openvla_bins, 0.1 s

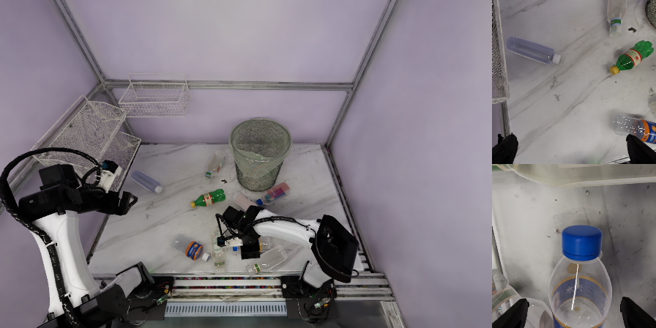R 9 323 801, -3 63 78, -12 -78 62, 82. L -411 108 661, 13 7 99, 97 19 -14, 93. Camera 880, 2 -63 -77

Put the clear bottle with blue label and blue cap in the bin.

130 130 129 127 129 127 211 128 128 128 128 128 128 255
